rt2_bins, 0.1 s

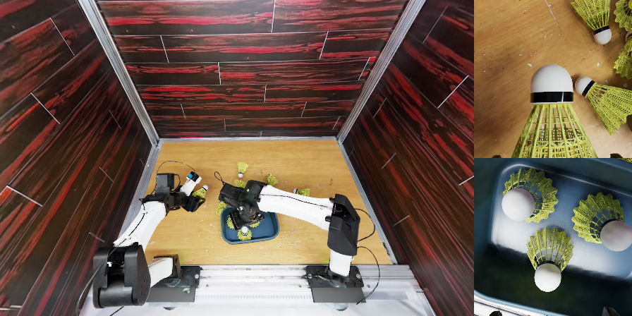R 171 26 134, 6 5 -100, 39 -92 -2, 63. L 287 234 120, 47 -48 -74, -59 -79 13, 63. Camera -118 45 884, 63 2 -77, 0 -100 -2

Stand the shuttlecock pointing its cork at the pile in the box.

0 149 127 140 150 141 122 71 134 111 130 121 115 116 87
